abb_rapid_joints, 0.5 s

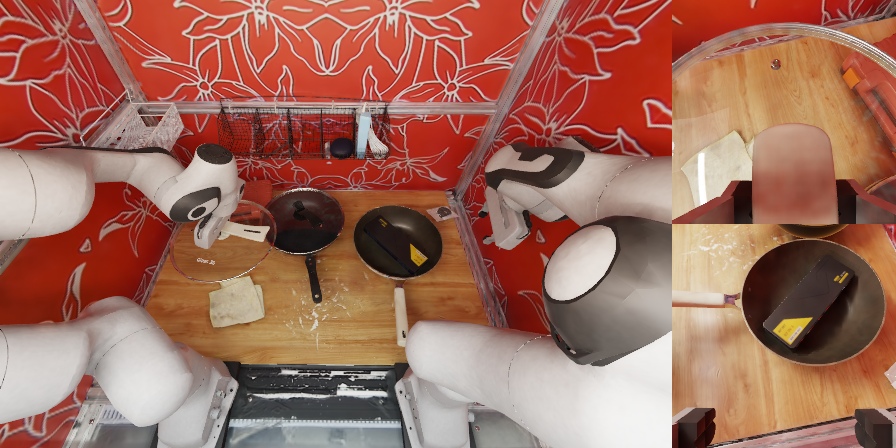R joints -8 -23 -21 -151 9 125 -68, 349 -456 278, 5 28 -96, 98 -18 0, 78. L joints -38 -26 30 -158 38 129 -69, 366 280 244, 6 28 -96, 97 -23 0, 40. Camera -121 -51 876, 62 0 -78, 1 -100 0
T_ROB_R: MoveAbsJ [-8.0,-22.7,-21.5,-151.2,9.1,124.7,-67.9], vmax, fine, tool0;
T_ROB_R: g_MoveTo 78.0;
T_ROB_L: MoveAbsJ [-38.0,-25.6,29.5,-157.9,38.4,129.0,-68.6], vmax, fine, tool0;
T_ROB_L: g_MoveTo 39.5;

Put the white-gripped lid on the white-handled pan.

T_ROB_L: MoveAbsJ [-51.3,-23.8,20.6,-152.5,32.3,128.9,-54.6], vmax, fine, tool0;
T_ROB_L: g_MoveTo 0.0;
